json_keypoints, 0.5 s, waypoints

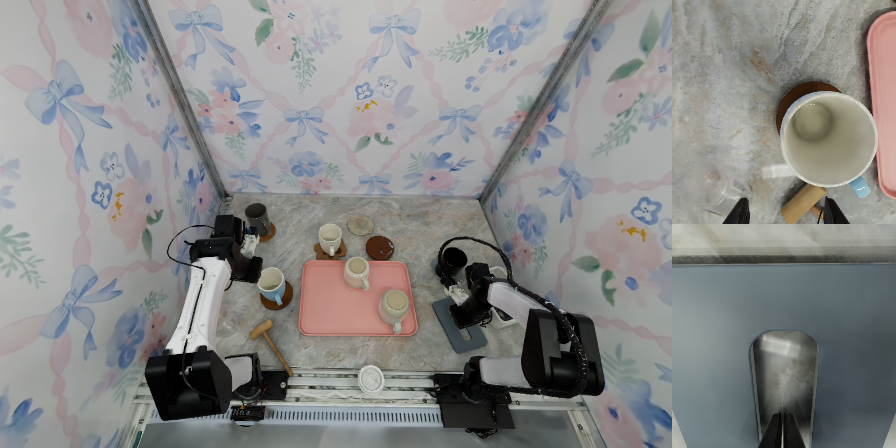R 187 -326 13, 0 0 -100, 29 -96 0, 4. L 256 320 185, 32 -4 -95, -12 -99 0, 39. Camera -133 79 902, 63 0 -78, 1 -100 1
{"right": {"points": [187.2, -325.6, 133.3, 183.9, -314.2, 13.3, 190.9, -337.1, 13.3]}, "left": {"points": [218.1, 325.1, 298.8, 252.3, 290.7, 185.2, 259.5, 349.3, 184.9]}}

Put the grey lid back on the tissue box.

{"right": {"points": [188.5, -326.5, 130.1, 181.0, -304.9, 10.1, 194.2, -348.2, 10.1]}, "left": {"points": [218.1, 325.2, 298.8, 252.2, 290.2, 185.2, 259.6, 349.8, 184.9]}}
